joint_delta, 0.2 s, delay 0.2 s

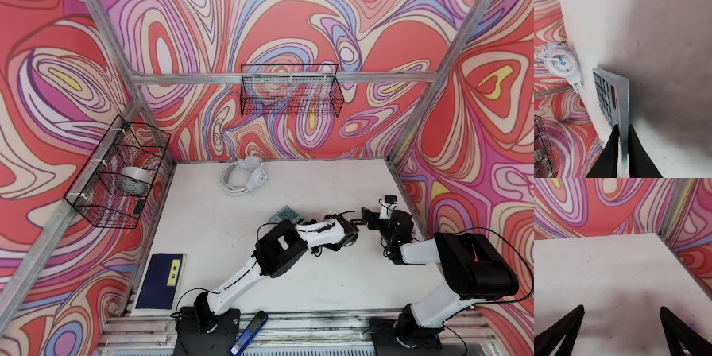R joints 2 98 25 50 1 3, 408 -297 76, 92 1 -40, -1 -100 -5, 93. L joints -61 144 115 -78 -47 -21, 321 6 39, 53 55 -65, -46 -45 -76, 12. Camera -106 99 869, 64 5 -77, 6 -100 -1

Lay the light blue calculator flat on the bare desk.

L500505482520482500488
